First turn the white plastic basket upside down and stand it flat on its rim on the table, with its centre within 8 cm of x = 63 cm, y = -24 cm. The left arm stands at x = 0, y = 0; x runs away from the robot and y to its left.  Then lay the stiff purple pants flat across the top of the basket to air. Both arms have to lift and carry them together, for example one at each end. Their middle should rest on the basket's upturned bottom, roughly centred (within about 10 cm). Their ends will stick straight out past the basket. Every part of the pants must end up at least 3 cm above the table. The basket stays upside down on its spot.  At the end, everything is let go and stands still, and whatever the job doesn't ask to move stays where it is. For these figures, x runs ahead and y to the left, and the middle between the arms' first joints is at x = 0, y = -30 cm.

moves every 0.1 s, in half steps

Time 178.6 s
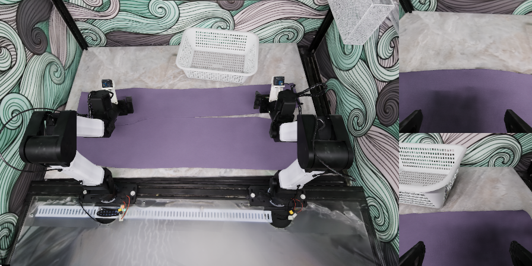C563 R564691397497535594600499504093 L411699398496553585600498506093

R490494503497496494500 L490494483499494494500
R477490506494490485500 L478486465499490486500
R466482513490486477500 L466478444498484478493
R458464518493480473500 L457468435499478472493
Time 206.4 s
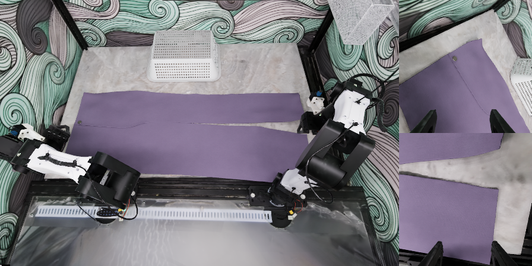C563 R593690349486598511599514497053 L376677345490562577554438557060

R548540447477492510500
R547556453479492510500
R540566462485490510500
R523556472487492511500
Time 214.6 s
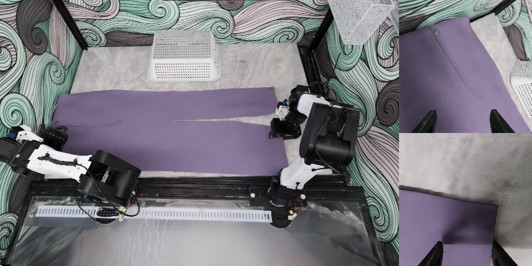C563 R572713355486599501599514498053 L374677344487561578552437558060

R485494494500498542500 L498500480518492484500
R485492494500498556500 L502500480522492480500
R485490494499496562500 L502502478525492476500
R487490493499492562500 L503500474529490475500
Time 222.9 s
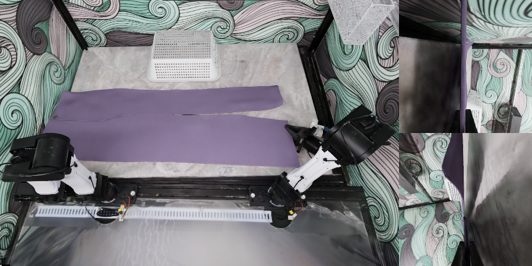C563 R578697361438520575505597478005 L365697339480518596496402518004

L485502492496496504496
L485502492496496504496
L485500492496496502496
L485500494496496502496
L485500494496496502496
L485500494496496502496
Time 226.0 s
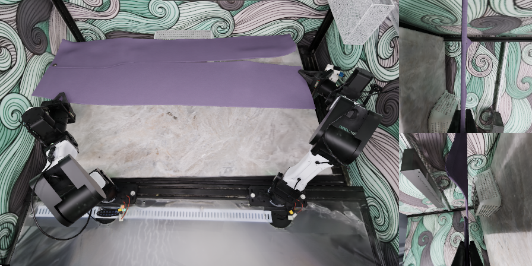C563 R586663400437511577501599487005 L374664379481513597496401512004

R519472568523498494496 L502484557525492507496
R516474560521498494496 L499484548521492506496
R513486564519498494496 L496490552521490508496
R513488566519498494496 L496486558523492509496
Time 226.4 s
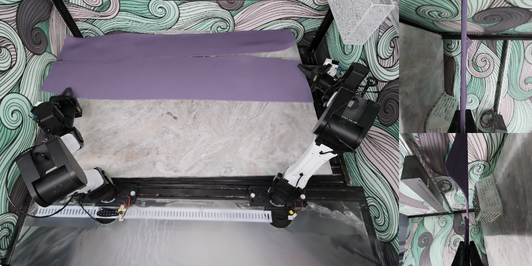C563 R588665410437508577501599490005 L376669388482511598495401510004

R512484560519498494496 L494482554523492507496
R507494565517498494496 L490480559521490508496
R507494567517498494496 L489474565523492510496
R507490565517500492496 L489472563525492511496
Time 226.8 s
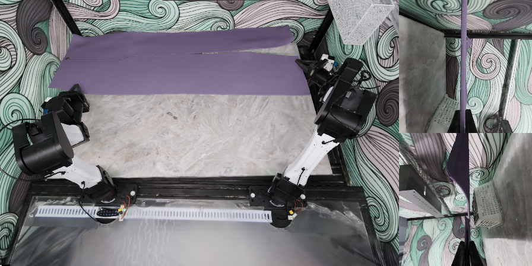C563 R589670420437507577500600491005 L376675398482511598494401510004

R505504567517500492496 L487482563523492510496
R505510565517498494496 L487488561523492510496
R506506557517498494496 L488480555523492510496
R507510547515500494496 L487486545523492510496
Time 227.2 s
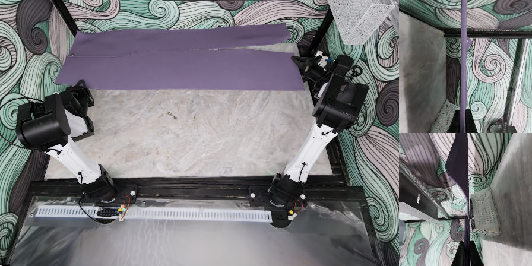C563 R589676430436507577501600492005 L376681407481509598495400508004

R506514535513500493496 L488494533519492508496
R507514531513500493496 L489500527515492508496
R505520525511500495496 L488502519513492507496
R506522515506500497496 L489506509509492507496
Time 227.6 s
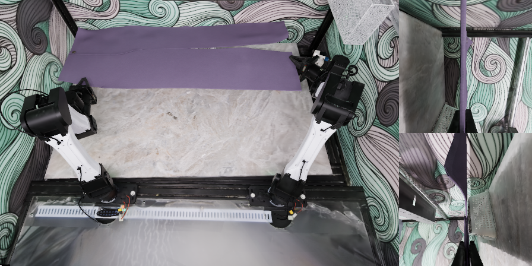C563 R588680434436505577502600495005 L376683412481505598497400504004

R507522511506502497496 L489510505508492505496
R507520509 L490510503506492505496
R507518507 L490508503506492505496
R507520507 L490510501504492504496
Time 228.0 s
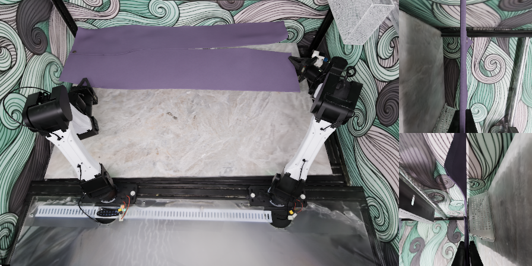C563 R588681435436504577503600497005 L376685413481503598497400502004

R507524507 L490514499502492504496
R507530507 L490516499502492504496
R508528505 L490514499500492504496
R508528503498502498496 L490514497500492504496
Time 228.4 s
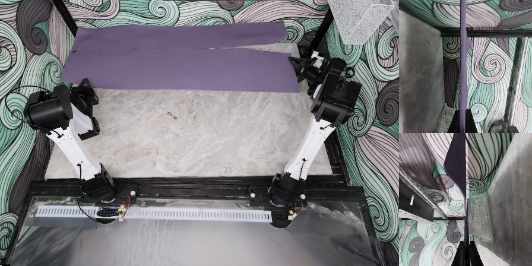C563 R588682435436503577503600498005 L376686413481501598497400501004

R508526503 L490516497498492504496
R506526503 L490516497498492504496
R508524503 L490514497498492504496
R508524503 L490514497498492504496
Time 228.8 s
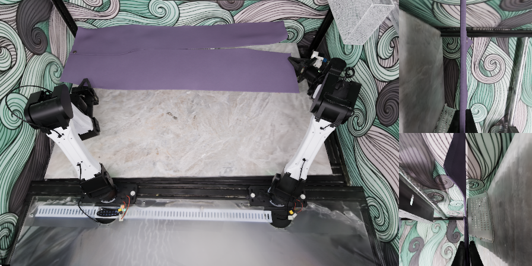C563 R588683435436503577503600498005 L376686413481501598497400500005

R506524503 L490514497498492504496
R508524503 L490514497498492504496
R506522501 L490512497498492504496
R506518501 L488510497496492504496
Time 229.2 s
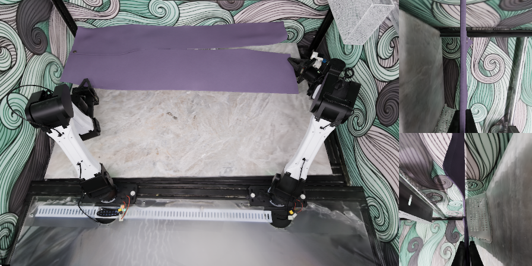C563 R589684435436504577503600498005 L377686413481500598498400499005

R504512498 L488510497496492502496
R504508498 L490512497496492502496
R504506498 L490512495496494502496
R504506498 L490512495496494502496
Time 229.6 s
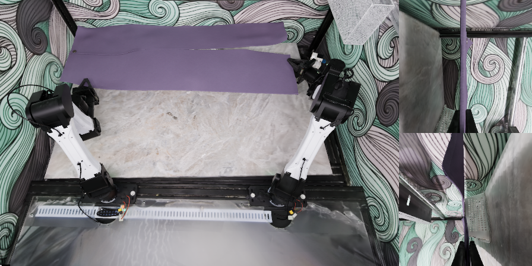C563 R589685435436504577504600498005 L376686413480499598498400499005

R504504498 L490512495496494502496
R504504498 L490510497496496502496
R504504498 L490510497496496502496
R504504498 L492510497496496500496
R504504500 L492510497496496500496
R504504500 L492510497496496500496
R504502500 L492510497496496500496
L492510497496496500496
L492510497
L492510497
L492510497
R502500500498500502533 L492510497496496500533
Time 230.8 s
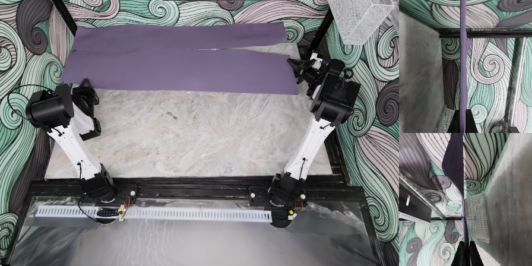C563 R589685435436504577504600498005 L376686413480499598499400499005

R502502500498500502533 L492510497496496500533
R498496498502498500523 L504506498496502500523
R466478496508486497500 L547482515506524503500
R448468498512480497500 L560472520510532503500
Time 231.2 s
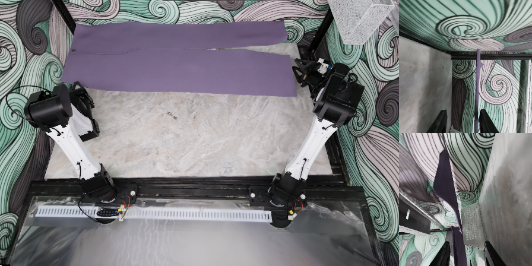C563 R596690436444508582501600491037 L367691410463506593497400505036

R450468499510480497500 L560472520510534503500
R482468484510492497507 L559470496500532502506
R517472472508506497507 L555470472490528501506
R527474473506510497500 L545474471490524501500
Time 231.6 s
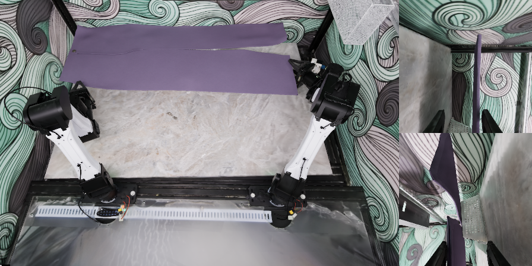C563 R590691434439507579501600492043 L371688407468507594498400507042

R539464476509514495509 L537482470486522501510
R545460479509516495509 L533498471482520498510
R545464479509518495505 L534508463478518496506
R540462482509516495500 L530502467482516496500
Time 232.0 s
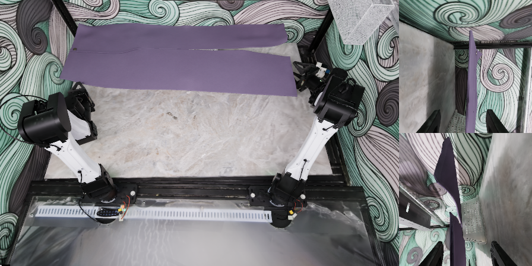C563 R594690430443507582501600492051 L373686403470513594499401514051

R535460488509514495500 L525504474484516496500
R531460491509512495500 L524508480486516497500
R529460491509512495500 L524508482488516497500
R529462491507512495500 L526506483490516497500
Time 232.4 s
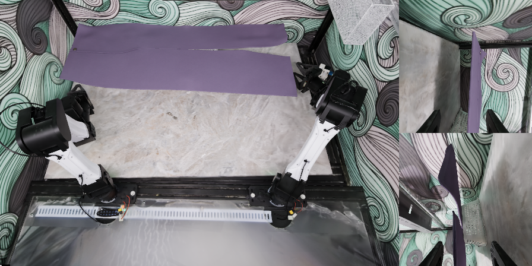C563 R597690428446507584501600493051 L374686399470520593499402521051

R529464491507512495500 L524502482490516495500
R529462491507512495500 L524500482490516495500
R527464493507512495500 L524498486494516495500
R523466494507510495500 L523502492496516496500
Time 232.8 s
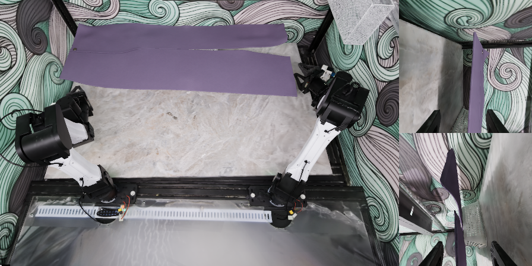C563 R598689427449507586501600492051 L375686396470524592499403525051

R519466496509508495500 L523506496496516496500
R518466498509508495500 L522502498498516496500
R518466498509506495500 L522498500500516496500
R518468498507506495500 L520494500502516496500
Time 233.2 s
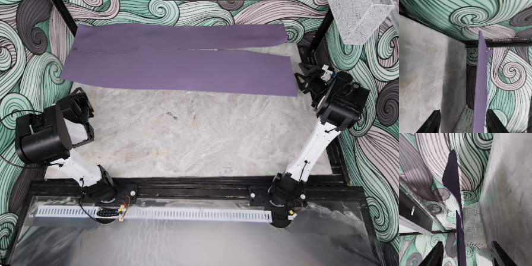C563 R599688427450506586501600494051 L375687396471526592499404527051

R514470499506506497500 L520492502504514496500
R508480499504504496500 L518494502502512498500
R502492500 L514498503502508498500
R500504500 L508496503
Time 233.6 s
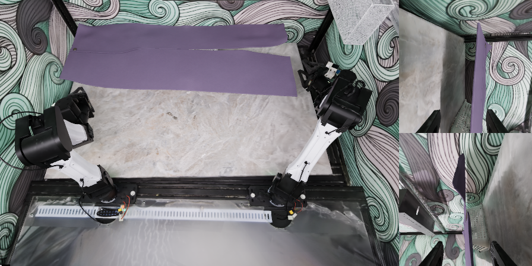C563 R601684427451504587503600497051 L377687396476525594499403526051

R500508500
R498508500
R498508500
R498506500
R500506500
R500506500
R500506500
R500506500
R500506500
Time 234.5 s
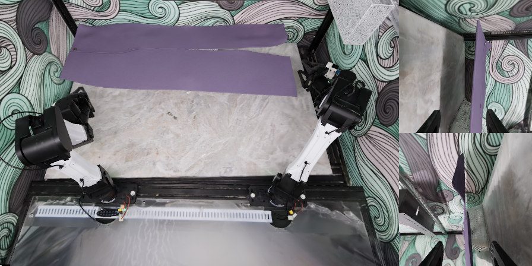C563 R601685427452505587503600496051 L378686396477525594499403525051

R500504500
R500504500
hold
hold
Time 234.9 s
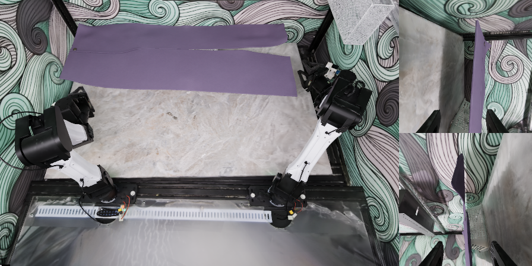C563 R601685427452505587503600496051 L377686396477525594499403525051

hold
hold
hold
hold
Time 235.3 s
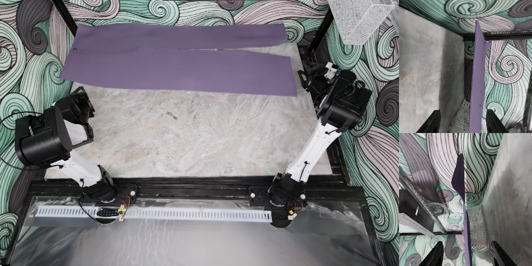C563 R601685427452505587503600496051 L377686396477525594499403525051

hold
hold
hold
hold
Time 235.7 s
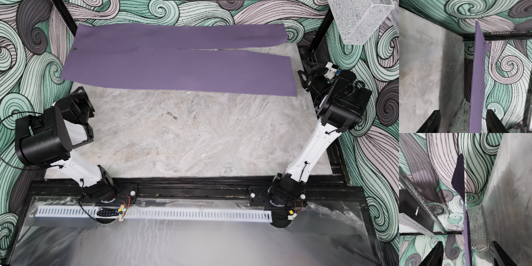C563 R601685427452505587503600496051 L377686396477525594499403525051

hold
hold
